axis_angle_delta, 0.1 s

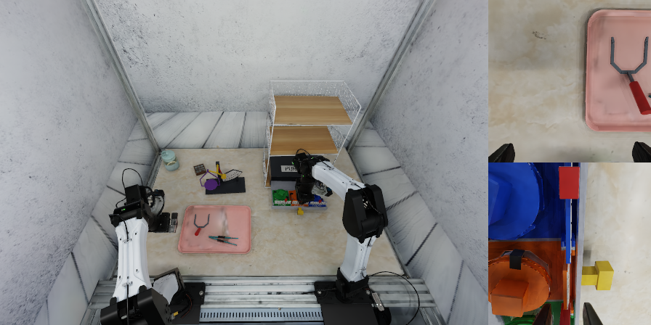R 347 -200 81, -1 0 -100, -100 5 1, 26. L 198 364 157, 31 -1 -95, 1 -100 1, 93. Camera -135 56 890, 66 0 -75, -1 -100 0

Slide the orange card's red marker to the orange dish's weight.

right position: 0.0 0.0 0.4; rotation: -0.17 -0.66 0.73 0.6; gripper: 2.6
left position: 0.0 0.0 0.0; gripper: 9.3
